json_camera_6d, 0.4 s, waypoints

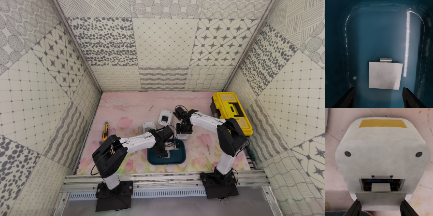R 143 173 935, -2 52 86, 100 1 1, 53. L 12 282 860, 22 55 80, 4 82 -57, 66. Camera 902, 2 -61 -80
{"right": {"position": [0.143, 0.173, 0.935], "rotation": [0.003, -0.857, 0.515, 1.000, 0.011, 0.012], "gripper": 0.053}, "left": {"position": [0.012, 0.282, 0.860], "rotation": [0.974, -0.159, -0.163, 0.039, 0.820, -0.571], "gripper": 0.066}}

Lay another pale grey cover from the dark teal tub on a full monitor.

{"right": {"position": [0.143, 0.168, 0.930], "rotation": [0.003, -0.865, 0.502, 1.000, 0.017, 0.023], "gripper": 0.042}, "left": {"position": [0.022, 0.277, 0.855], "rotation": [0.960, -0.182, -0.214, 0.031, 0.824, -0.565], "gripper": 0.066}}
